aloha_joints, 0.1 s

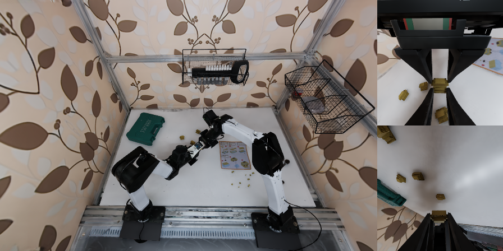R joints 36 127 106 -55 -23 82, 355 35 93, -5 46 -89, -69 -66 -30, 32. L joints -36 98 27 46 1 22, 333 61 86, 73 -55 -41, -68 -66 -32, 24. Camera -135 51 881, 63 7 -78, 7 -100 -4
[-0.635, 1.714, 0.468, 0.801, 0.009, 0.380, 0.26, 0.623, 2.214, 1.853, -0.957, -0.401, 1.428, 0.34]

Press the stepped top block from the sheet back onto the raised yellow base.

[-0.624, 1.724, 0.470, 0.776, 0.002, 0.380, 0.00, 0.634, 2.212, 1.840, -0.940, -0.388, 1.442, 0.00]
